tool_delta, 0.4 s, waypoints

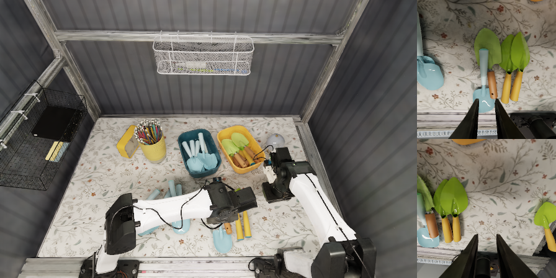R 241 772 332, -1 99 13, 99 -1 17, 33. L 49 784 270, 5 97 24, 99 -8 10, 28. Camera 893, 0 79 62, 100 0 0

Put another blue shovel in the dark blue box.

R500500500500500500499 L472494515509502506499
